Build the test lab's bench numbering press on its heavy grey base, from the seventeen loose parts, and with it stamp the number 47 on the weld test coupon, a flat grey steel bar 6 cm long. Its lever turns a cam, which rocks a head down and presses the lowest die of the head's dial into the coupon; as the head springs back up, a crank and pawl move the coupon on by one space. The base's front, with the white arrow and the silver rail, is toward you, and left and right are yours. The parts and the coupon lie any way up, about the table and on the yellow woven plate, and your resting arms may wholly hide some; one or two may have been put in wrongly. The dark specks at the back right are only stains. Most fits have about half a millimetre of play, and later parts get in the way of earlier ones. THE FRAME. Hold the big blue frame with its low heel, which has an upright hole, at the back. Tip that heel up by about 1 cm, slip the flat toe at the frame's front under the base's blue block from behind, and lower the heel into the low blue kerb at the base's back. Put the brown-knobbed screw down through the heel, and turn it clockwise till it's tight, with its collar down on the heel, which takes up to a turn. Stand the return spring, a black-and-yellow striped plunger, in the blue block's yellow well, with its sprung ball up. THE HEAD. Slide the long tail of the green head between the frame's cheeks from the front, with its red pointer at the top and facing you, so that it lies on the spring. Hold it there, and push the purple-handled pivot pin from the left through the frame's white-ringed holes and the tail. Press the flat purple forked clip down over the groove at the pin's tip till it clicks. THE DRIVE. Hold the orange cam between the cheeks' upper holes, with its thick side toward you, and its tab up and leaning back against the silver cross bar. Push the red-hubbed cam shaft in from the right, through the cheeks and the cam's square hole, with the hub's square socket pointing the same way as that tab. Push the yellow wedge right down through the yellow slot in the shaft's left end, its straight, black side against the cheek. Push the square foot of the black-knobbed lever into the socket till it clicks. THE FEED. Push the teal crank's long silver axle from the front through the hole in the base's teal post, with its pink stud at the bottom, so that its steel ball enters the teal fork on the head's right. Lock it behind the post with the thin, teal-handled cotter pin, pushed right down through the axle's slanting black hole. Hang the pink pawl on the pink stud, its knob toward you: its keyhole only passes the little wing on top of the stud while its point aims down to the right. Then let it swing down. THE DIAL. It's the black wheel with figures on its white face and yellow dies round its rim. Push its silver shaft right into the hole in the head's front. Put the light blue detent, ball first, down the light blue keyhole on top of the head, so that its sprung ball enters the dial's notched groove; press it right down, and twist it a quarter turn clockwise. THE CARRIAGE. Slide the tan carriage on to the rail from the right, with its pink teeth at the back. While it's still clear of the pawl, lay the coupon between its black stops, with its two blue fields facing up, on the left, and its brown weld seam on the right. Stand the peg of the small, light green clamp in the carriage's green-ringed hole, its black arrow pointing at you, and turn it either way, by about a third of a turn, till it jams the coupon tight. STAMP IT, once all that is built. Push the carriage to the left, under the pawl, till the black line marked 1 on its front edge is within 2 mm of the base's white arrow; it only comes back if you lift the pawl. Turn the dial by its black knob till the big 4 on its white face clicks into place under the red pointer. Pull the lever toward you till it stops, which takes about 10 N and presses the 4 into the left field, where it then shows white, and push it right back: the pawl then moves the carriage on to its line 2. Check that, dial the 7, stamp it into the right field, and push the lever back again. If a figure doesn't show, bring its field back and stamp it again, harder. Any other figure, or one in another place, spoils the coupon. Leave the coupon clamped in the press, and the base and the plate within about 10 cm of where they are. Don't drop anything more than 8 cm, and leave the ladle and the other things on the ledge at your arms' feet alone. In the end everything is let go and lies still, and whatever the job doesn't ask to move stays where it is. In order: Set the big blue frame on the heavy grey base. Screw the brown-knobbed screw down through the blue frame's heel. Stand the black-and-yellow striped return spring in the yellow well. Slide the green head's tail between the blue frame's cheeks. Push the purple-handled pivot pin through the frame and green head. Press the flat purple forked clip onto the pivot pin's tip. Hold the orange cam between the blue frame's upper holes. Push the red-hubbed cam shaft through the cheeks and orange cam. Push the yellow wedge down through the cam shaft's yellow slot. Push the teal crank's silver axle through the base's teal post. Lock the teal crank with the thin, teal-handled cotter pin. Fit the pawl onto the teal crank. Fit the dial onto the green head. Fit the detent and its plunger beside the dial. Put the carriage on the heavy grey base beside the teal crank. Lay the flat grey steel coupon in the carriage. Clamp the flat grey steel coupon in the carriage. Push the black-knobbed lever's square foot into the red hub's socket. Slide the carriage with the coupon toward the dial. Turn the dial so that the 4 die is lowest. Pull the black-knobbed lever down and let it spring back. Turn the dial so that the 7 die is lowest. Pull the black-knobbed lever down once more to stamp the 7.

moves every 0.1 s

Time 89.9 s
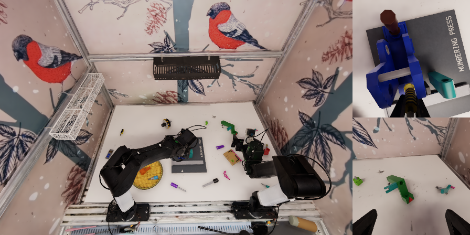C550 R597696374512528595599501487089 L505702352514590541597496476014

L497517500500500503490
L497516500500500503490
L497516500500500504490
L497515500500500504490
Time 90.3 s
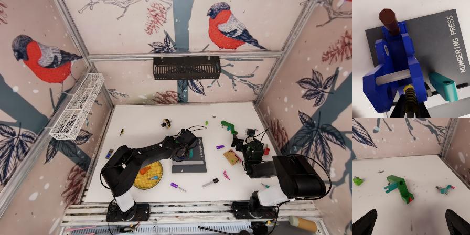C550 R597696374512528595599501487089 L505703352513590541597497476014

L497513499500500503490
L498507499
hold
hold
